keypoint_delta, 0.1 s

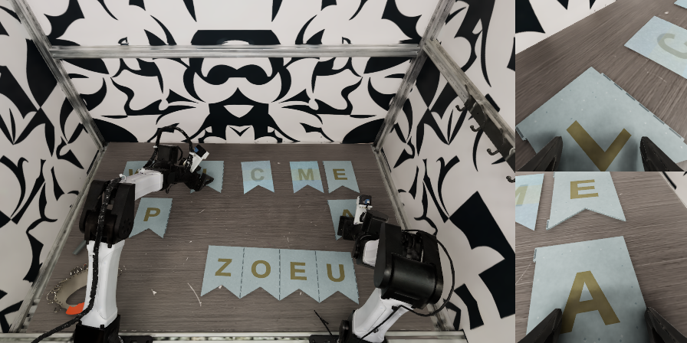R 337 866 492, 10 61 78, 99 0 -13, 77. L -194 860 687, 57 63 53, 69 -2 -72, 76. Camera 882, 1 78 63, 100 -1 0

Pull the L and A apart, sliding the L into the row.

R500496502490497500499499504 L499490502503499503496495508
